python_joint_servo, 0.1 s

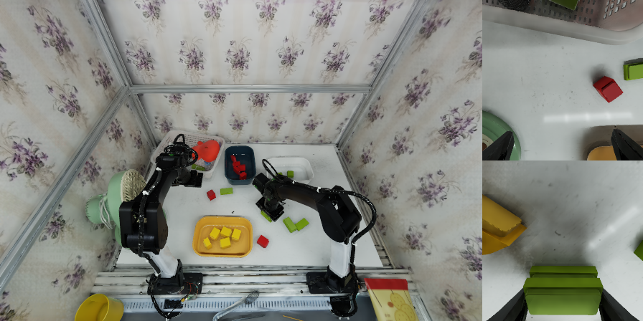R joints 38 114 79 -55 0 86, 276 -75 28, 0 1 -100, -73 -69 -1, 63. L joints -3 99 83 -60 1 1, 369 287 141, 26 -1 -97, -5 -100 0, 89. Camera -123 64 889, 64 -1 -77, -1 -100 1
right.servo_j([0.656, 1.997, 1.372, -0.965, 0.005, 1.502])
right.gripper.move(0.063)
left.servo_j([-0.057, 1.723, 1.448, -1.044, 0.014, 0.014])
left.gripper.move(0.089)

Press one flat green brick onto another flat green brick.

right.servo_j([0.654, 2.013, 1.370, -0.963, 0.004, 1.500])
right.gripper.move(0.022)
